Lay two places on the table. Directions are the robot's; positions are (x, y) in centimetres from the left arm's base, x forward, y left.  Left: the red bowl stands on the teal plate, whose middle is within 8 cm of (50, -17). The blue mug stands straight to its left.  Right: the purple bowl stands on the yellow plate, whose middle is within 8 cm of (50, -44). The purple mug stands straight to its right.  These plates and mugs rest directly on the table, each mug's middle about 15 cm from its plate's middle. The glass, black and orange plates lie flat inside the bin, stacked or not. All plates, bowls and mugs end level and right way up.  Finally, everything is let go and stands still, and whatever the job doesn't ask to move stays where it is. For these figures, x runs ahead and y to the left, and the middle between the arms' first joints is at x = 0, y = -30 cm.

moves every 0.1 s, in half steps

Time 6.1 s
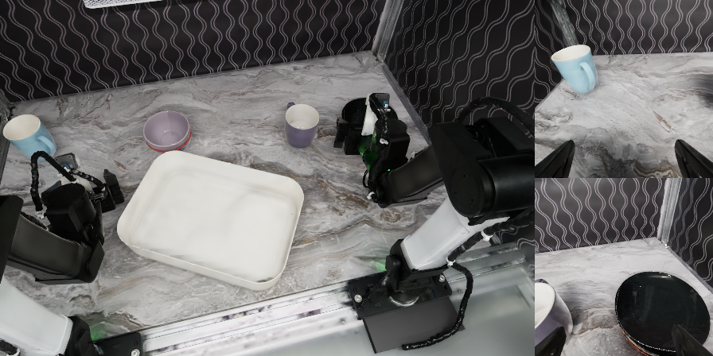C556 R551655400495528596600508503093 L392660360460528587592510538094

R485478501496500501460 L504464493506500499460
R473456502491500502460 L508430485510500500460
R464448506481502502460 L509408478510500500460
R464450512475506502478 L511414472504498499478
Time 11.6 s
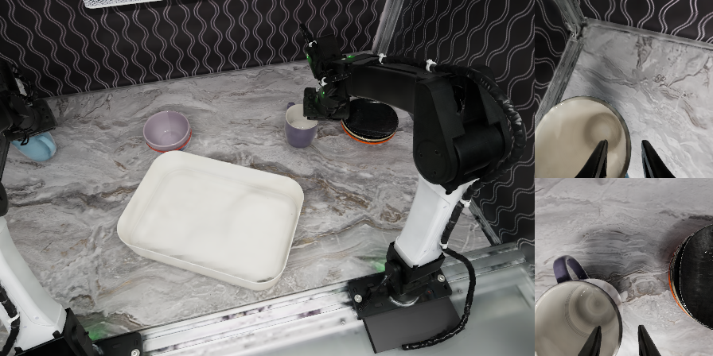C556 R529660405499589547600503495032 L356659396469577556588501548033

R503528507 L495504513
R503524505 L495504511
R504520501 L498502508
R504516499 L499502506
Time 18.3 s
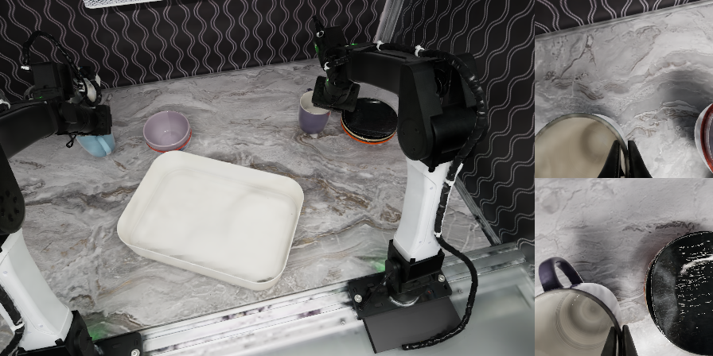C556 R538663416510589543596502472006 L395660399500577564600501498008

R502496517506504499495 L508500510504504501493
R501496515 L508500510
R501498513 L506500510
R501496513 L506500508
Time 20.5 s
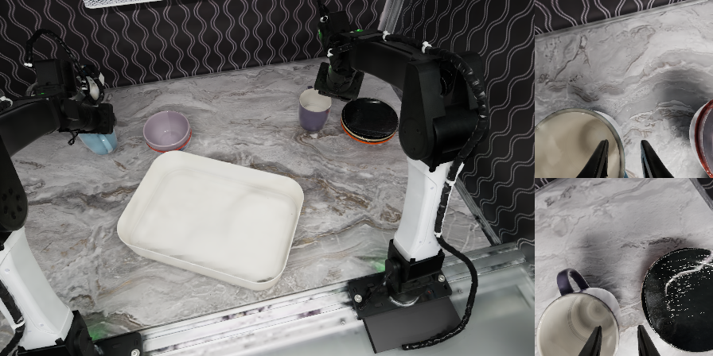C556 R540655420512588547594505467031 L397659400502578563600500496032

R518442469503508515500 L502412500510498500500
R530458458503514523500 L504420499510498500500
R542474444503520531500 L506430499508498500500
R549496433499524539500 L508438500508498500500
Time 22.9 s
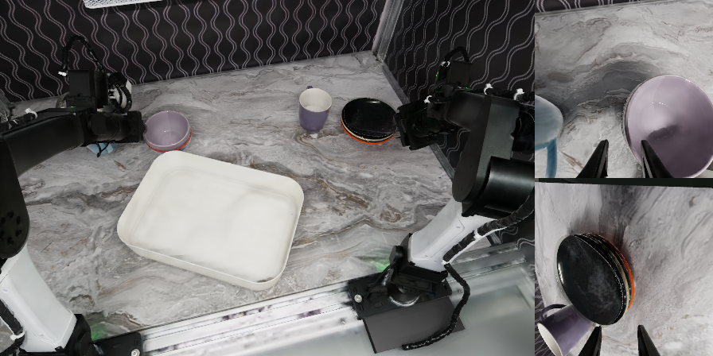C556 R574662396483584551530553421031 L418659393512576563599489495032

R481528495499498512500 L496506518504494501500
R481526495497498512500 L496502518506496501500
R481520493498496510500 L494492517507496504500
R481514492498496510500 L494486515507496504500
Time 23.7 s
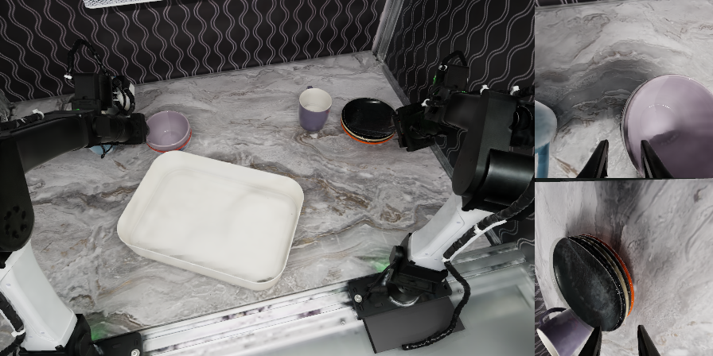C556 R574665397482584551527554421032 L418662394512576563599489495032

R482510488499494506500 L493484511506496501500
R487506493499496504500 L494488507
R493500496 L497488505
L499490506
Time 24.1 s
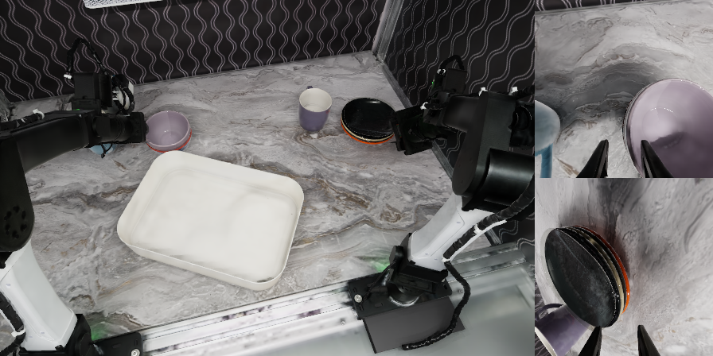C556 R572666395479584550527554420032 L418661395510576564599489497032

L499490504
L499490504
L500492502
L500494500
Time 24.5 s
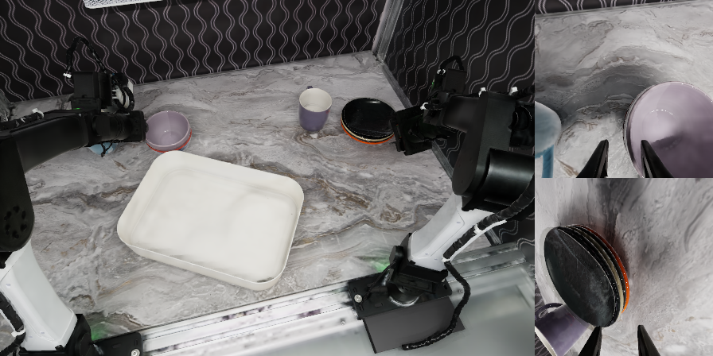C556 R572666395478584550527554420032 L417661396510575565599489497032

hold
hold
hold
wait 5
R499512506498500500493 L501502504
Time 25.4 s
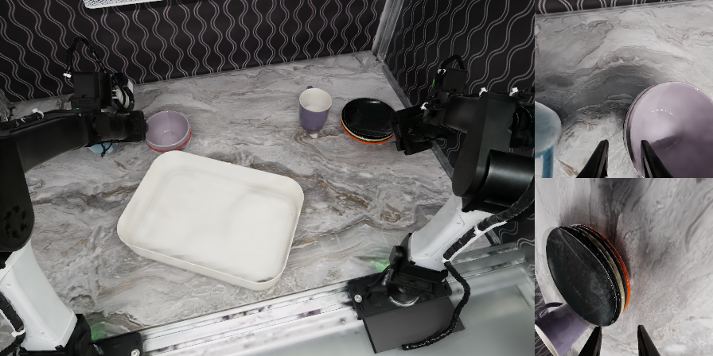C556 R572666395479584550527554421030 L417661396510575565599489497032

R498522510498500500493 L503506507
R499528512496500501500 L504510511
R497536512 L504512511
R496534507493500503500 L504516511
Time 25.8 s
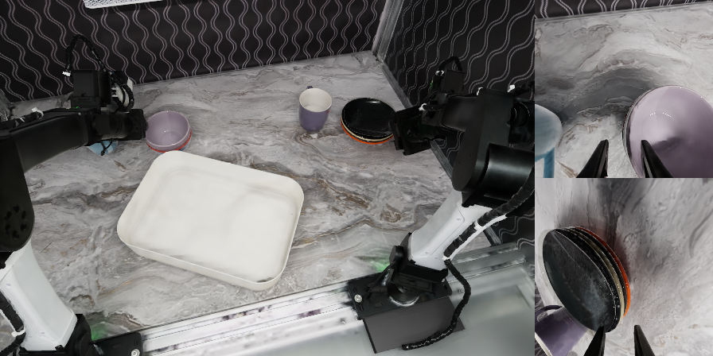C556 R572668396478584550528554421025 L418660396510574566599489497032

R497524512 L506526512
R496520516500500500500 L506532512
R496520518 L507538514
R496518518 L505540514
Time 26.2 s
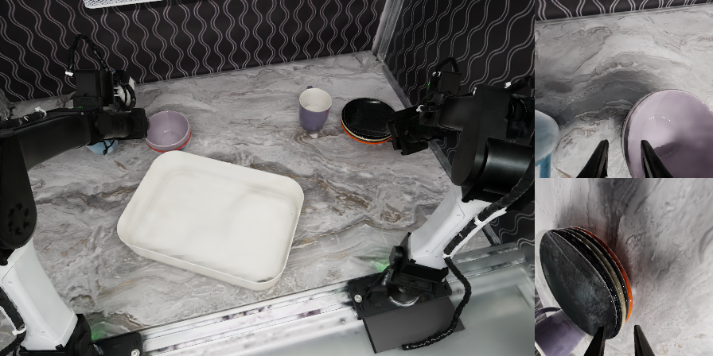C556 R571669398478584550529555421025 L418661398511574566599489496032

R497516514 L504534511
R500514510 L503528507
R500510508 L503524505
R500510508 L503524505
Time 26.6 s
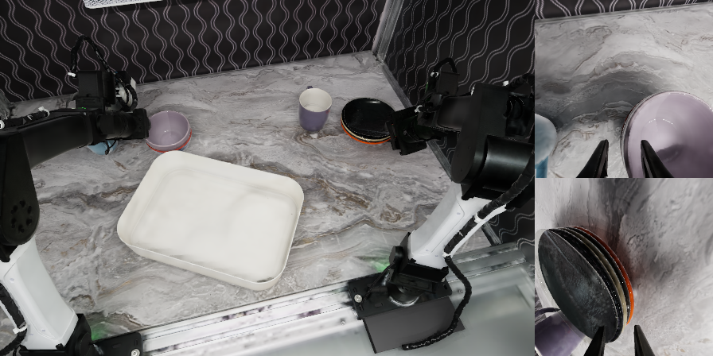C556 R571670398478583550529555422025 L418661399511574566599489496032

R501510506 L501524502
R501510506 L501524502
R501508506 L502522500
R502500509 L502514500
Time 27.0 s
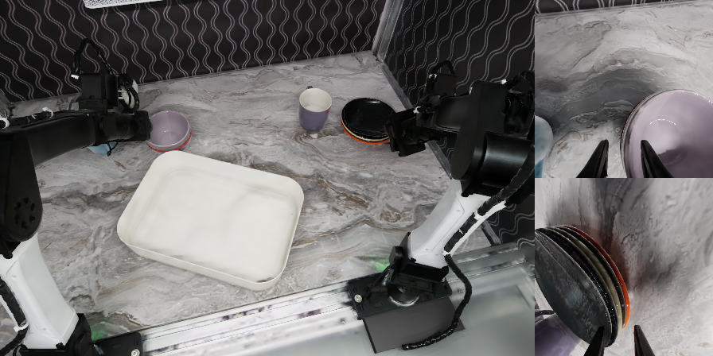C556 R571672398477584549528554420025 L419664399510575565599489497032

R502496509 L500506500
R503494507
R501496504
hold
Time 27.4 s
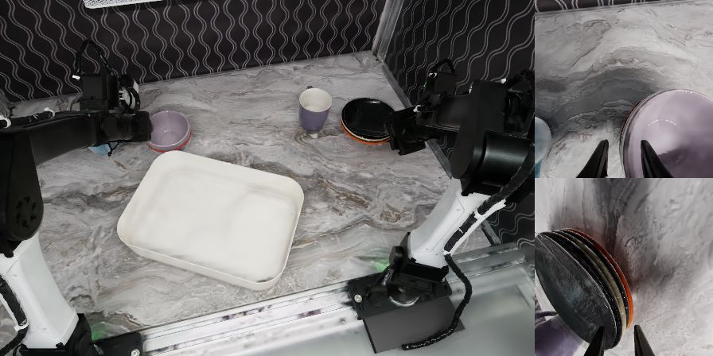C556 R571671399478584550528554421025 L419664399511575565599489497032

hold
hold
hold
hold
R500500498500500500475 L500500500500500502468
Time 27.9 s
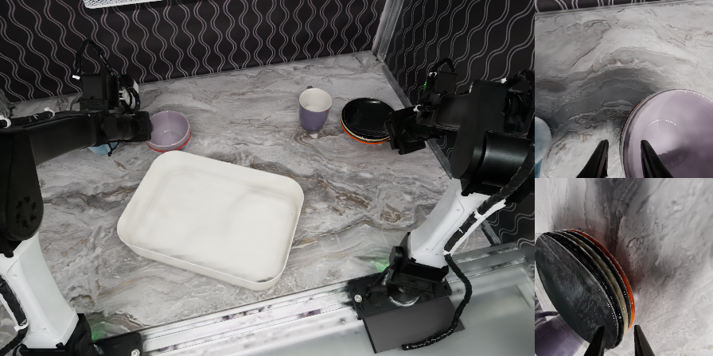C556 R571671399478584550528554421017 L419664399510575565599489497022

R500500498500500500475 L500500500500500502468
R500502498500500500491 L500500500500500500487
R499504494 L500500500500502500494
R499504494 L500498500502502500494
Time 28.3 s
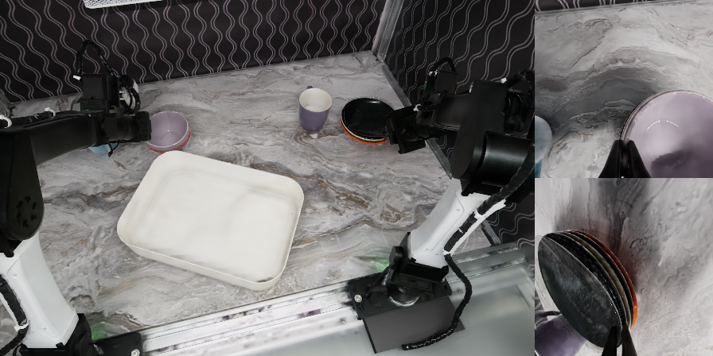C556 R571671400478583550528555421005 L418665399510575565599489497008

R499504494 L502498500502502500494
R499504494
R499504494
R499504494
R499504494
R499504496
R499504496
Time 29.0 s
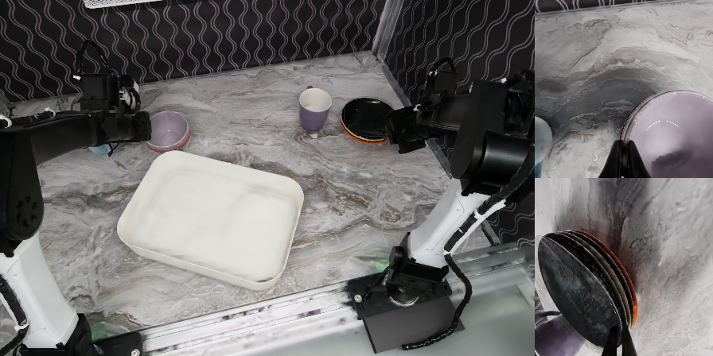C556 R571671400478583551528555421005 L419665399510575565599490497008

R499504496
R499504496
R499504496
R499504494
R499504494
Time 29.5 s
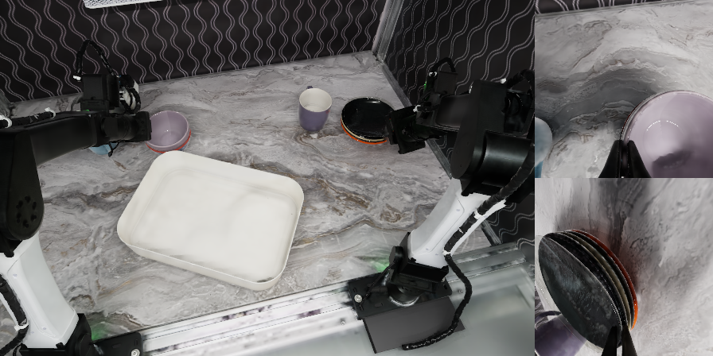C556 R571671400478583551528555422005 L419665399510575566599490496008

R499504496
R499504496
R501504494
R501480496500500498496
R500458498502500499496
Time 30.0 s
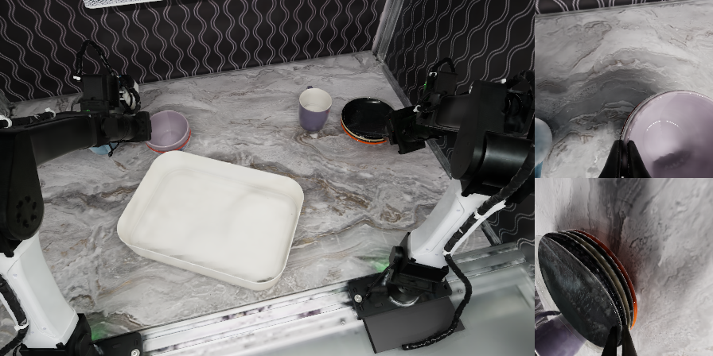C556 R571671399478584550527555421005 L419665399510575566599490496008

R500438498
R502420509509500498496
R500392516513498497496
R496368526519498496496
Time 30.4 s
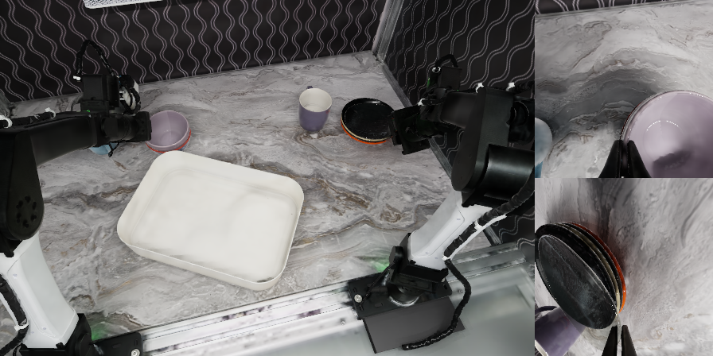C556 R571666394480587545527549417004 L419665399510575566599490496008

R486344523523498497496
R477332521523496499497
R465332510522498501497
R455338500520498503497
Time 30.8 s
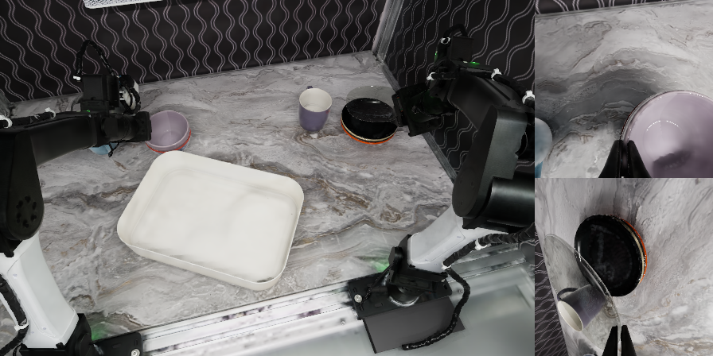C556 R568648394481586547529551419004 L419665399510575566599490496008

R442368484518500504497
R433390478517500506497
R433408478517502506497
R433418480517504506497
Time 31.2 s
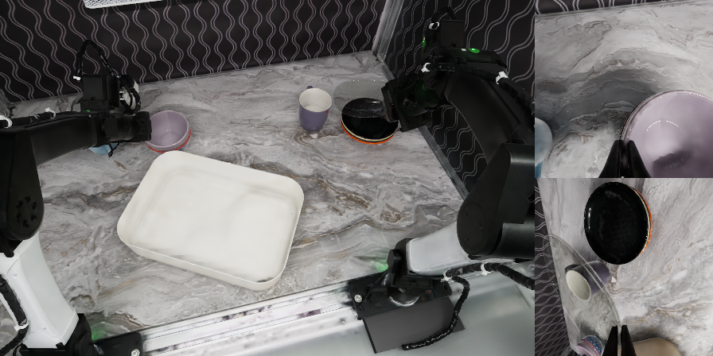C556 R557638386480587546531550419004 L419665399510575566599490496008

R432422482519504507497
R430426482521506507497
R429434479521504507497
R429444477521502509497
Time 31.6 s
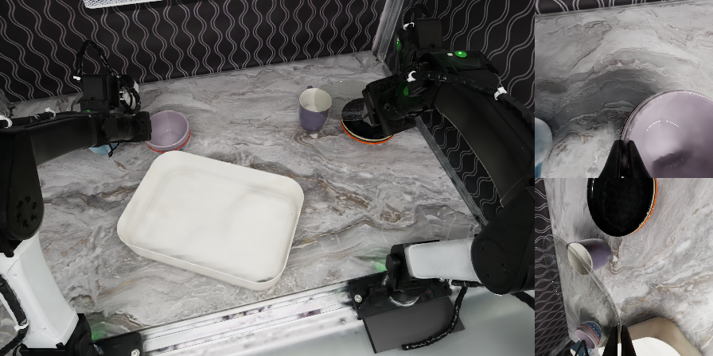C556 R545633378478586546533551421004 L419665399510575566599490496008

R430452475518500510497
R429456477518498510497
R426456481518498510497
R424456482520496511497
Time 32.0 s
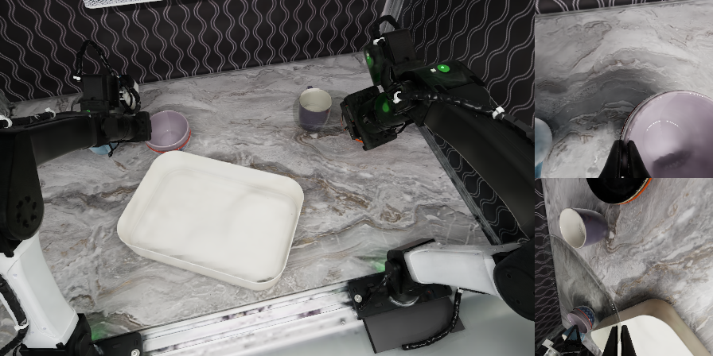C556 R533632370475586544539551423004 L419665399510575566599490496008

R424460482518496510497
R422462484518496512497
R422464484518496512497
R421468486518496512497
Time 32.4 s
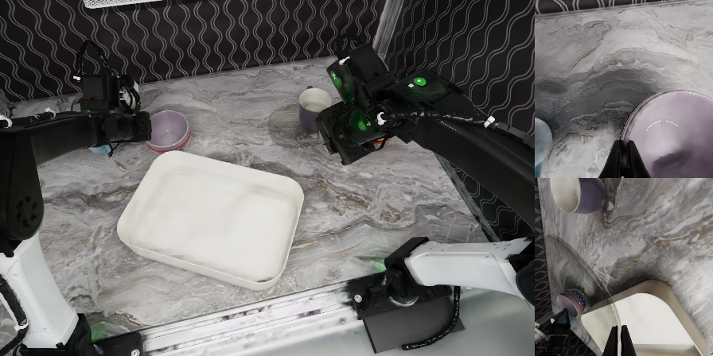C556 R521633361472587542546550427004 L419665399510575566599490496008

R419472487516496512497
R416474491515496514497
R435472505515500514497
R431470504517500516497
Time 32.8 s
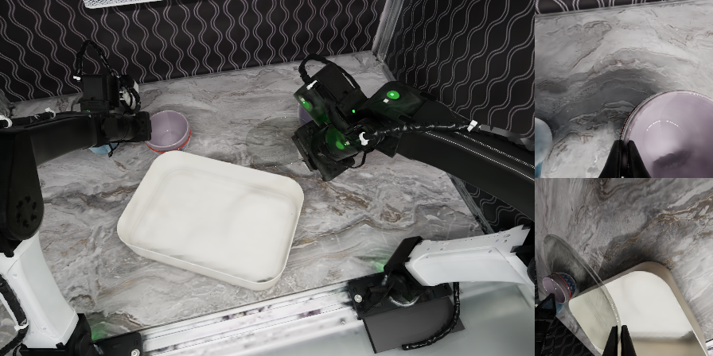C556 R512635354471588538553548430004 L419665399510575566599490496008

R422466500518498519497
R406468490520494519497
R422466500518496521497
R423468503517498523497
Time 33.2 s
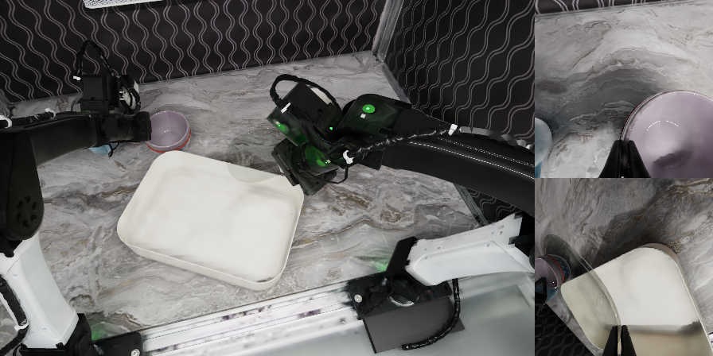C556 R503637347468587537558549435004 L419665399510575566599490496008

R419470502517498523497
R404476490517494523497
R417474497515494524497
R418480497515496524497
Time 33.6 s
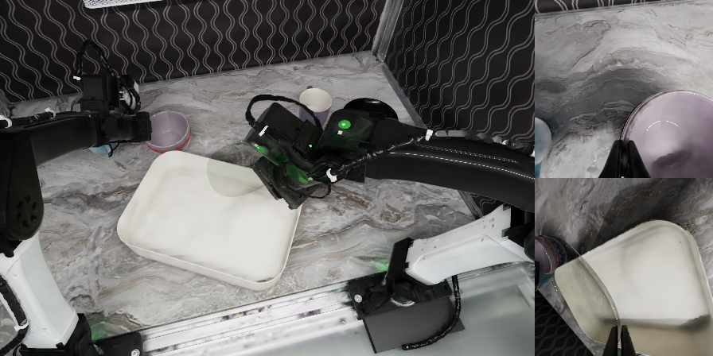C556 R494640342465587535563550440004 L419665399510575566599490496008

R417484497514496526497
R404492490515494524497
R401508485512490526497
R407516493514490528497
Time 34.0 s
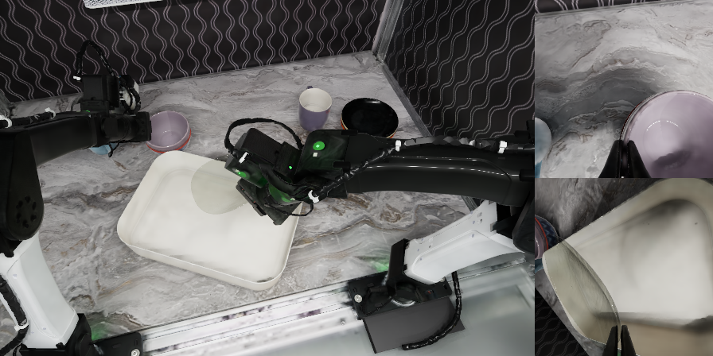C556 R486647336463587533567550445004 L419665399510575566599490496008

R412522498514492528497
R419526504514492530497
R420528508513490532497
R426530509513488532497
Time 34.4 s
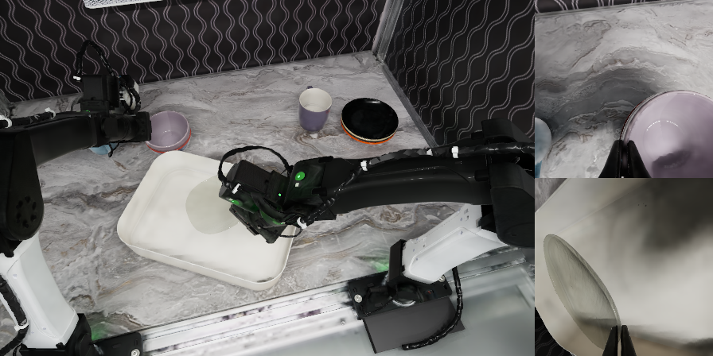C556 R483661333461587532570550449004 L419665399510575566599490496008

R429502512513490532497
R426500509511490533497
R424498509511488533497
R427506505509488533497
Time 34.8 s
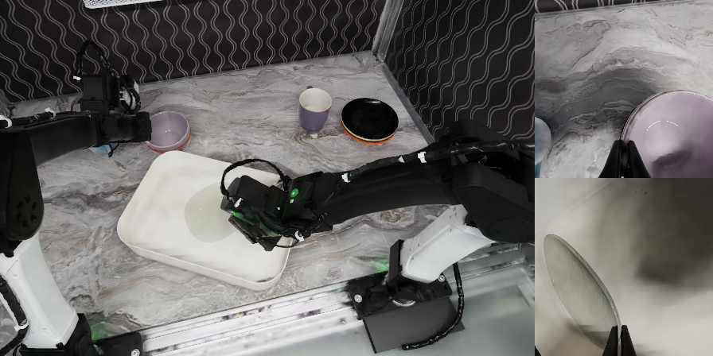C556 R481670333458585531571552452004 L419665399510575566599490496008

R433506505508488529497
R433488505508490529497
R437484506508492529497
R448488504507492524497
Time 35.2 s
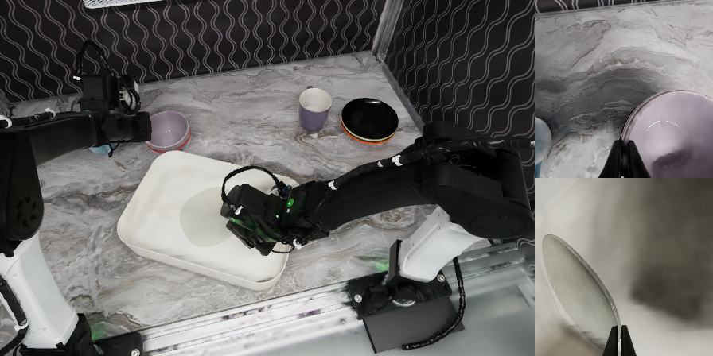C556 R478674333454583531570556455004 L419665399510575566599490496008

R454492504505494522497
R458494503504494517497
R462498503503494515497
R467500500503494513497
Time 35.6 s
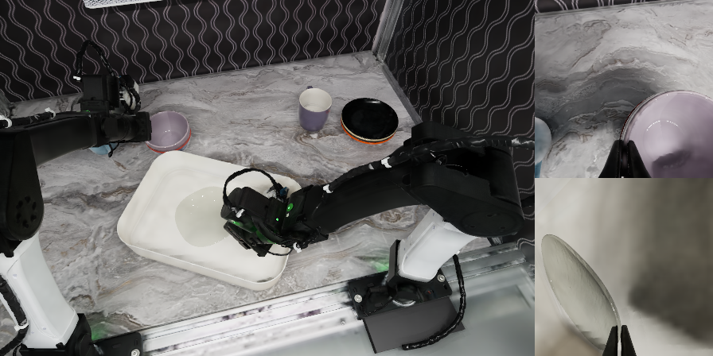C556 R476675334450580532568559456004 L419665399510575566599490496008

R471504499502494511497
R473504500502494509497
R478502499501494506497
R482502498501494506497
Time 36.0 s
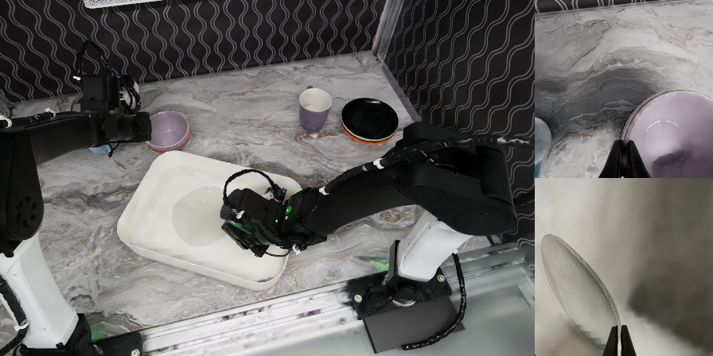C556 R474676334448579533566561457004 L419665399510575566599490496008

R484500496499496504497
R484500498499496504497
R484500498
R484500496
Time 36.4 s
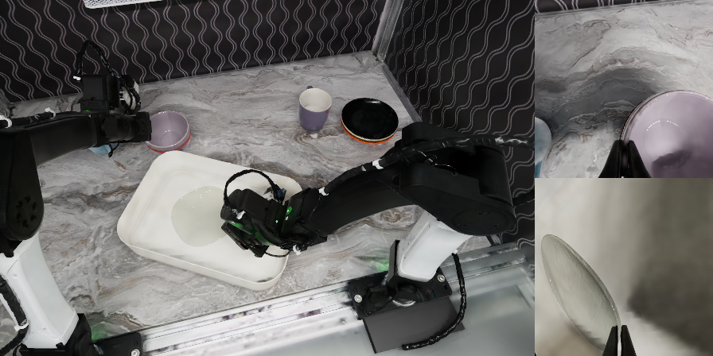C556 R474676334447578533566562458004 L419665399510575566599490496008

R486500497
R490498498
R492498498
R494498499
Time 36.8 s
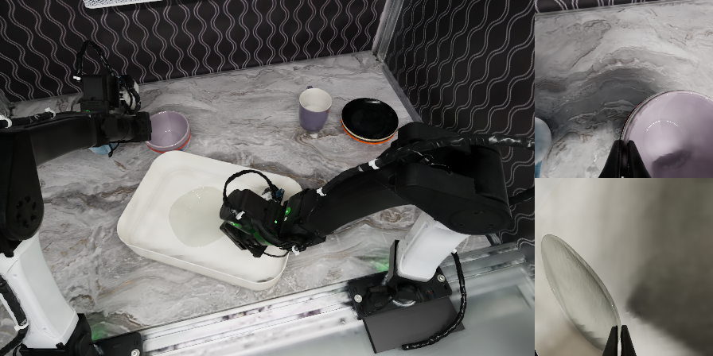C556 R473676334446578532566563458004 L419665399510575566599490496008

R494498499
hold
hold
hold
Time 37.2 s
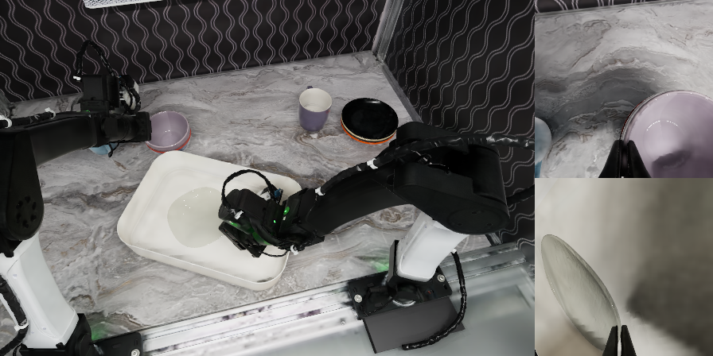C556 R472676334446578531566562458004 L419665399510575566599490496008

hold
R500498500500500500522
R502498500500500500522
R500496500502500500516
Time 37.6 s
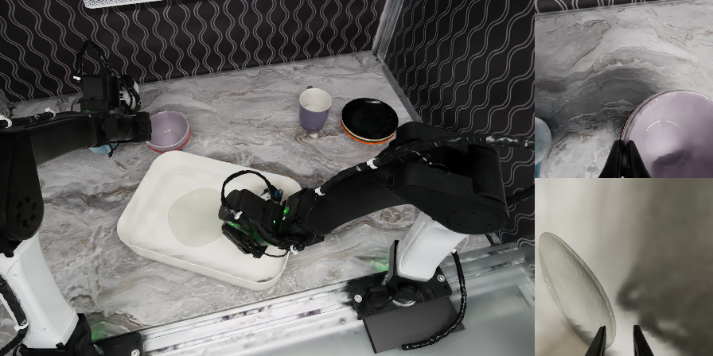C556 R473677333447579530568561458024 L419665399510575566599490496008

R497492503
R495492505
R495492505
R495464503504502509500
R495438503505502515500
R502424500505502514500
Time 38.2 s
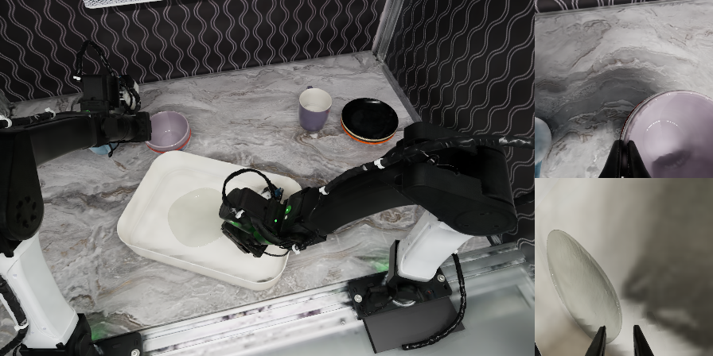C556 R472673333444577531566563459024 L419665399510575566599490496008

R511426498504504511500
R530442505501508502500
R542450512499514498500
R559450528499520498500
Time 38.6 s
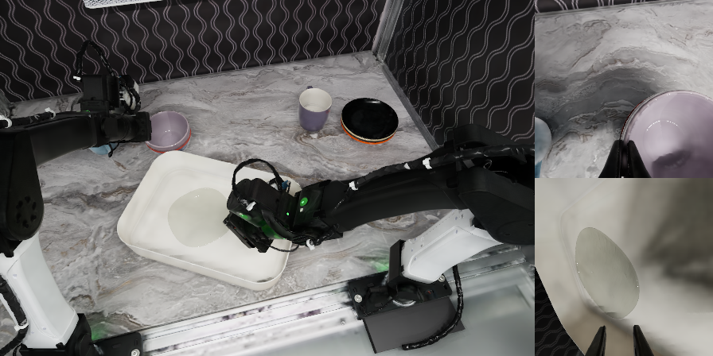C556 R475663332442575531564566459024 L419665399510575566599490496008

R570450541499524498500
R566462544499524498500
R570470543497524495500
R574478542497526495500
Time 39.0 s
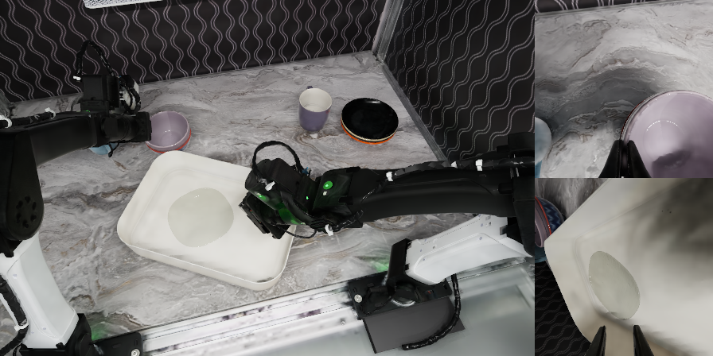C556 R484657338445575537559566453024 L419665399510575566599490496008

R578476545497526497500
R581476548497528497500
R584484546495528497500
R583490542493526494500
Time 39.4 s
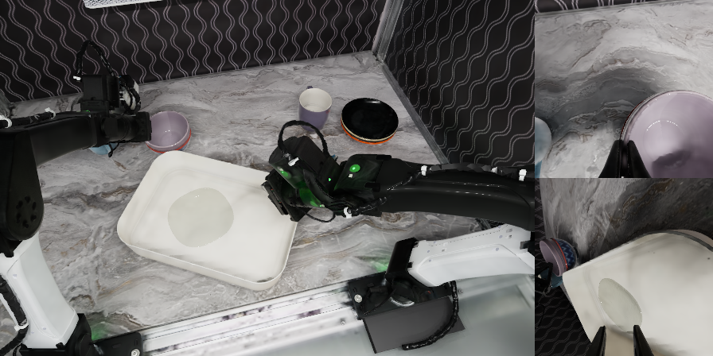C556 R496652348451575545551566445024 L419665399510575566599490496008

R583492540493526494500
R581492540493524494500
R579492539495524497500
R577494541495524497500
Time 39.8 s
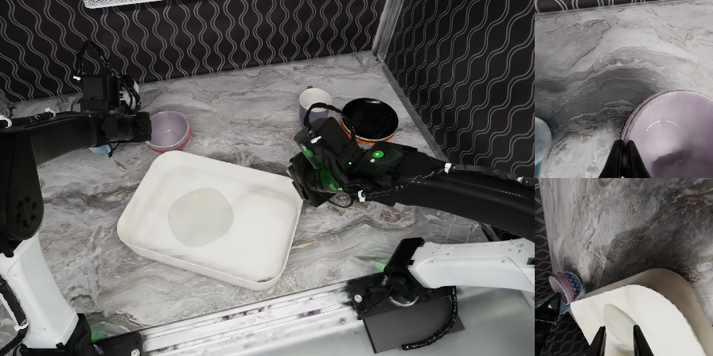C556 R509651356461577550543564436024 L419665399510575566599490496008

R575496540495524497500
R572500542493522496500
R572502542493522496500
R570502543492522498500
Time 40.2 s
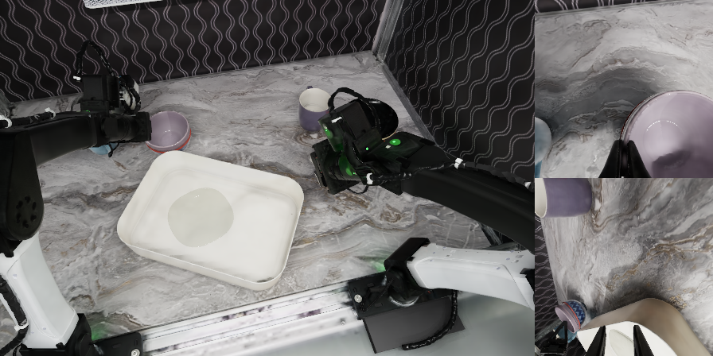C556 R522652364471580553534560428024 L419665399510575566599490496008

R568504545492522498500
R568506545494522499500
R567506547494522499500
R565502546496522499500
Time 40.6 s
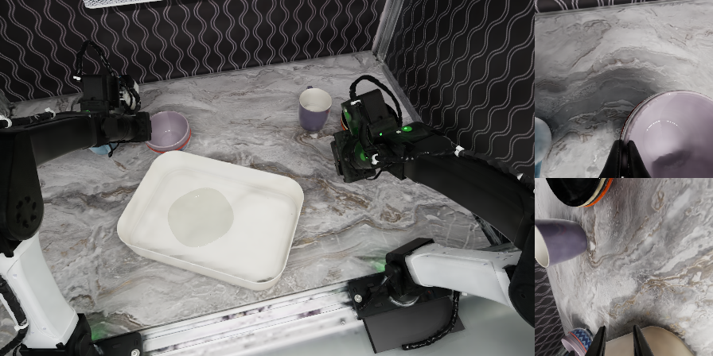C556 R535654371481583553524556420024 L419665399510575566599490496008

R564502550500520502500
R564502552501520502500
R563502554503520503500
R560506557503518503500
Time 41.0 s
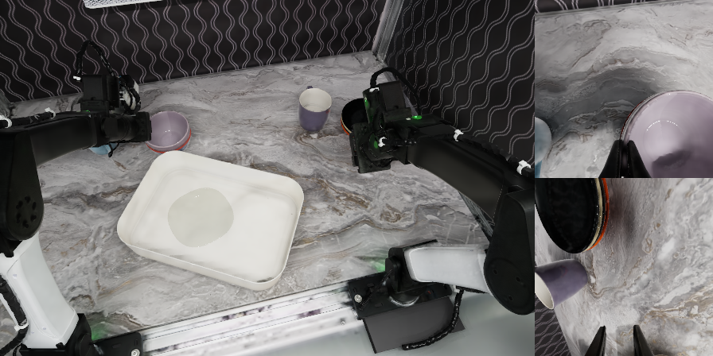C556 R547658378490585552513553416024 L419665399510575566599490496008

R562506560505518503500
R560508559505518503500
R554510560508516502500
R544508558510512502500
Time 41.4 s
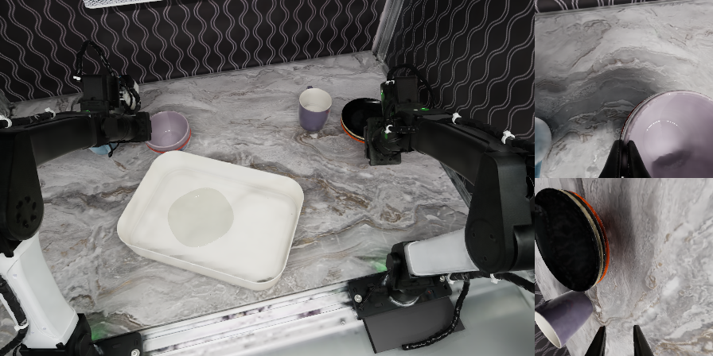C556 R557662385496586551504551414024 L419665399510575566599490496008

R537506552510510502500
R530502546510508502500
R525496541510506502500
R518496537510504502500
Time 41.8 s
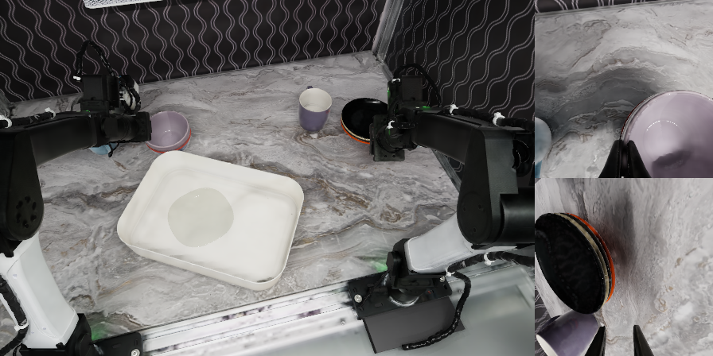C556 R562665389498586551500551414024 L419665399510575566599490496008

R513498532508504502500
R510500529508504502500
R508500527506504501500
R510500527506504501500
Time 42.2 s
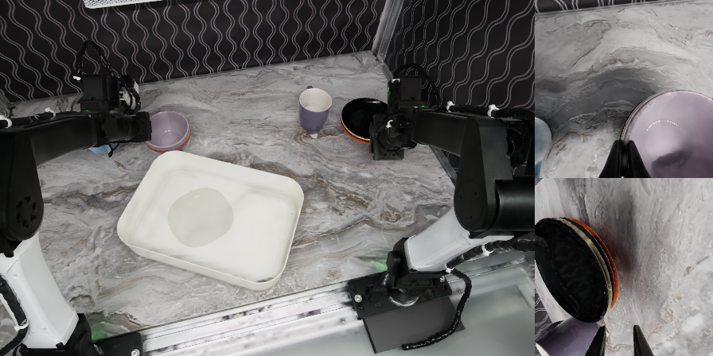C556 R562667392498586552500552414024 L419665399510575566599490496008

R512500526506506501500
R511498523506506501500
R510494519506506501500
R508490516508504502500
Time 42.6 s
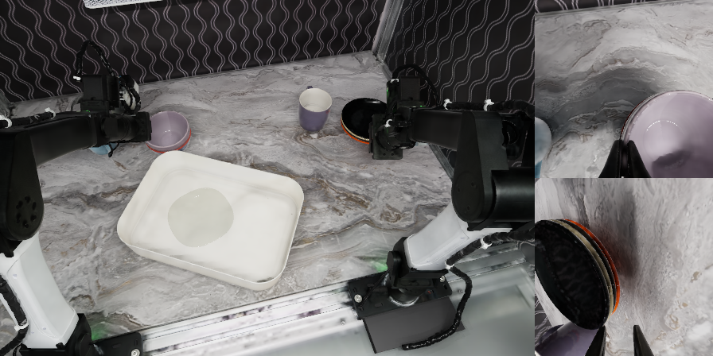C556 R563669393499586552499552414024 L419665399510575566599490496008

R509488514508504502500
R509490512506504501500
R508490510504504501500
R506492508
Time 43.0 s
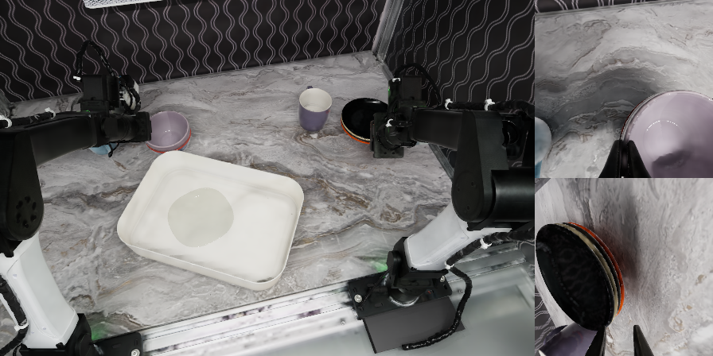C556 R564668394499585553499553415024 L419665399510575566599490496008

R504494507
R503498505
R500500502
R498500500
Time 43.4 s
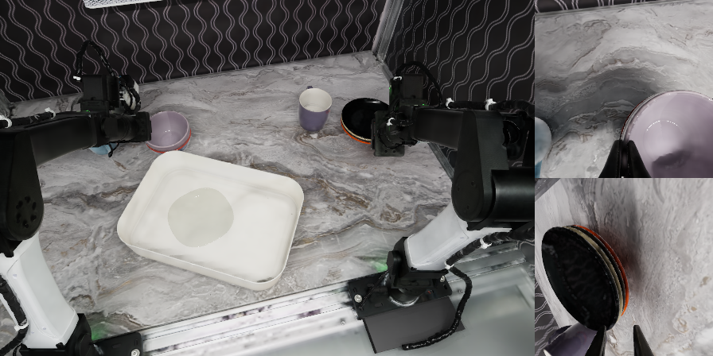C556 R564667395499584554498554416024 L419665399510575566599490496008

hold
hold
R499510504
R501520506498500501500
R501526506
